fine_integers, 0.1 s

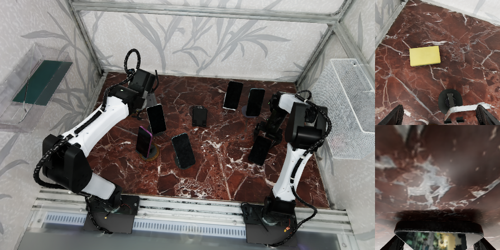R 325 -324 16, -31 14 -94, -42 -91 1, 71. L 368 240 225, 63 24 -74, 37 -93 2, 82. Camera -179 12 898, 55 3 -84, 7 -100 1
32535,-32357,1577,-29580,6617,5174,7148,36768,23994,22482,-27666,-5478,-10869,8176

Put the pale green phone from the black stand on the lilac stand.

32449,-32345,2875,-29566,6632,5179,3094,36762,23996,22507,-27666,-5474,-10864,8140
